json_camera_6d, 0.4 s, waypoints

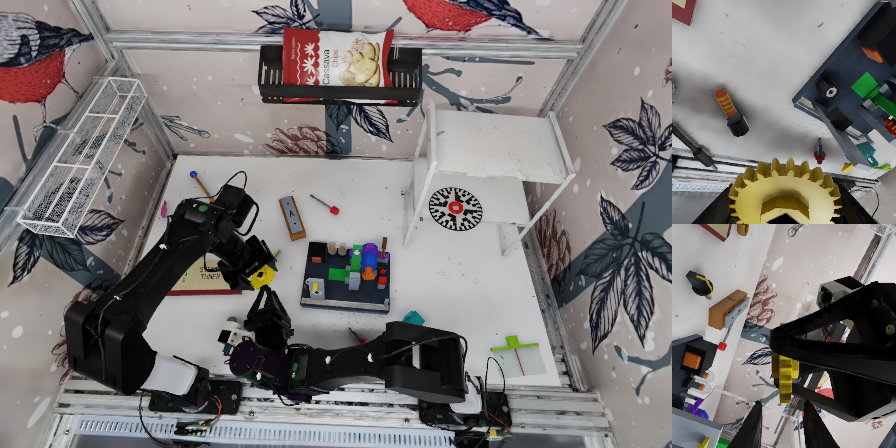R -148 152 802, -14 -76 63, -36 -56 -75, 27. L -168 119 829, 36 56 75, 78 -62 8, 63. Camera 932, 0 -54 -84
{"right": {"position": [-0.148, 0.152, 0.802], "rotation": [-0.922, 0.333, 0.196, -0.359, -0.555, -0.750], "gripper": 0.027}, "left": {"position": [-0.168, 0.119, 0.829], "rotation": [-0.506, -0.556, 0.659, 0.783, -0.616, 0.082], "gripper": 0.063}}

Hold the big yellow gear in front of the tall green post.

{"right": {"position": [-0.157, 0.138, 0.815], "rotation": [-0.915, 0.362, 0.176, -0.363, -0.551, -0.752], "gripper": 0.028}, "left": {"position": [-0.168, 0.119, 0.829], "rotation": [-0.506, -0.556, 0.659, 0.783, -0.616, 0.082], "gripper": 0.022}}
